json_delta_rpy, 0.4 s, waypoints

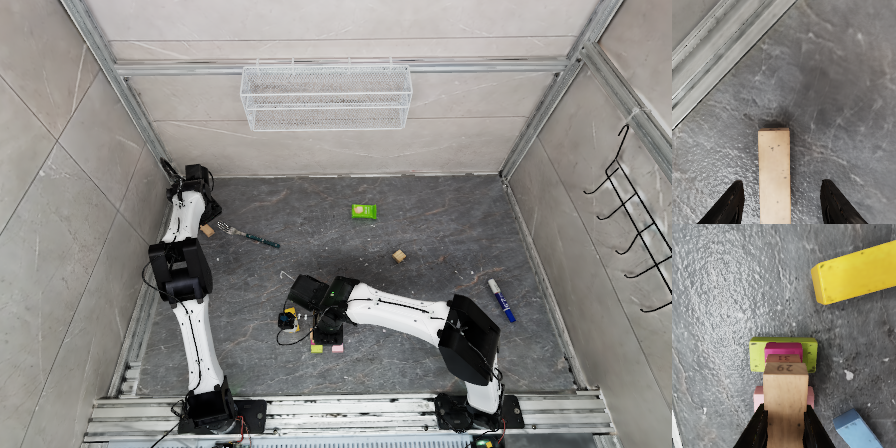R 177 64 71, 0 16 -99, 100 0 0, 24. L 545 447 45, 27 29 -92, 71 -71 -2, 48. Camera -86 39 964, 55 -1 -83, -2 -100 0

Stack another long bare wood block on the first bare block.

{"right": {"position": {"x": -1.7, "y": -2.8, "z": -5.8}, "rotation": {"roll": -0.7, "pitch": 0.4, "yaw": 0.0}, "grip": 0.03}, "left": {"position": {"x": -0.3, "y": 0.3, "z": 0.1}, "rotation": {"roll": 0.1, "pitch": 0.1, "yaw": 0.0}, "grip": 0.53}}
